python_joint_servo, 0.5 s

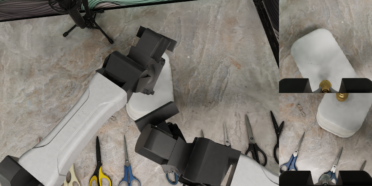R joints 56 84 71 -59 13 33, 169 -76 126, 35 12 -93, 36 -93 2, 10. L joints -43 127 123 -57 -4 -8, 372 -40 126, 40 -28 -87, -57 -82 1, 13. Camera 139 6 735, 33 -5 -94, -14 -99 0
right.servo_j([0.985, 1.470, 1.231, -1.027, 0.225, 0.576])
right.gripper.move(0.010)
left.servo_j([-0.754, 2.215, 2.146, -0.994, -0.064, -0.132])
left.gripper.move(0.013)

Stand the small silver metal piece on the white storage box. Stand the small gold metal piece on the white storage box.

right.servo_j([0.986, 1.470, 1.227, -1.027, 0.223, 0.574])
right.gripper.move(0.000)
left.servo_j([-0.756, 2.242, 2.111, -0.981, -0.063, -0.135])
left.gripper.move(0.000)
